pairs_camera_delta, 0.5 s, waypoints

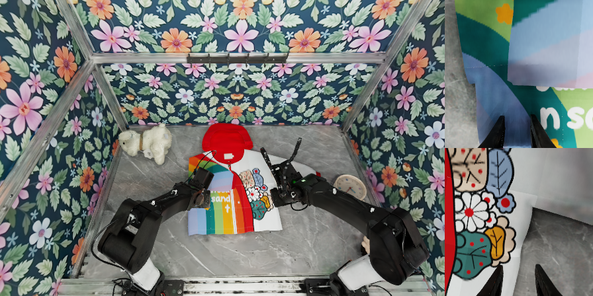R 218 192 896, -8 31 95, 96 -22 16, 37. L -96 213 946, 0 27 96, 100 2 -1, 27. Camera 902, 0 -61 -79

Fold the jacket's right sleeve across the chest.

R: position x=+3 y=-5 z=-2 rotation rx=+1.2 ry=+0.0 rz=+4.1 grip=+1 | L: position x=-2 y=+0 z=-5 rotation rx=-0.9 ry=-0.1 rz=-0.1 grip=-27
